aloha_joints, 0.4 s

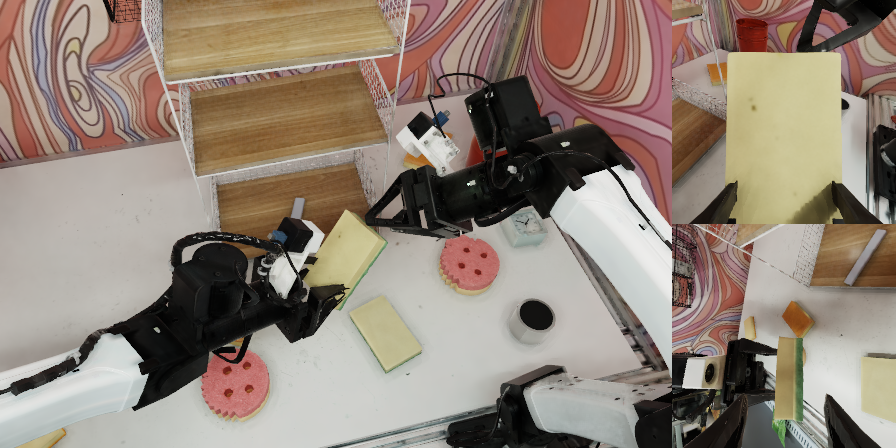R joints 9 65 69 -61 -44 18, 233 -152 279, 27 75 -61, 20 -66 -72, 54. L joints -56 80 41 19 10 -3, 211 -70 204, 36 -87 -34, -90 -42 13, 57. Camera -123 -9 789, 58 -12 -81, -22 -98 -1
[-0.984, 1.392, 0.721, 0.326, 0.183, -0.052, 0.60, 0.155, 1.136, 1.196, -1.065, -0.767, 0.310, 0.57]

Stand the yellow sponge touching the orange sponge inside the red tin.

[-0.984, 1.392, 0.721, 0.326, 0.183, -0.052, 0.18, 0.291, 1.179, 1.091, -0.815, -0.686, 0.456, 0.57]
